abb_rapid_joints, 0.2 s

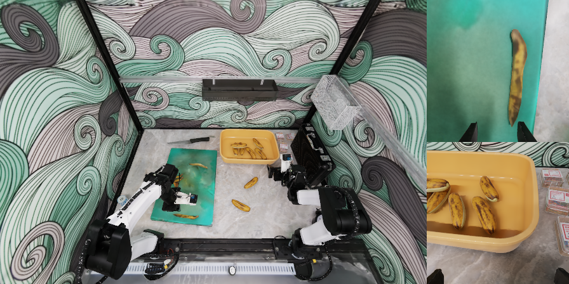R joints -1 89 21 43 -9 -2, 384 -287 88, 91 14 -39, 13 -99 -3, 93. L joints -14 69 44 -62 14 79, 166 220 81, -2 -24 -97, -100 7 0, 33. Camera -134 62 892, 65 0 -76, 0 -100 0
T_ROB_R: MoveAbsJ [-1.1,89.0,21.4,43.3,-8.8,-1.8], vmax, fine, tool0;
T_ROB_R: g_MoveTo 93.4;
T_ROB_L: MoveAbsJ [-14.2,69.4,43.8,-62.4,13.6,78.8], vmax, fine, tool0;
T_ROB_L: g_MoveTo 33.0;

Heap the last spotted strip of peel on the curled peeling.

T_ROB_L: MoveAbsJ [-16.2,66.8,42.8,-64.3,14.2,78.7], vmax, fine, tool0;
T_ROB_L: g_MoveTo 34.1;
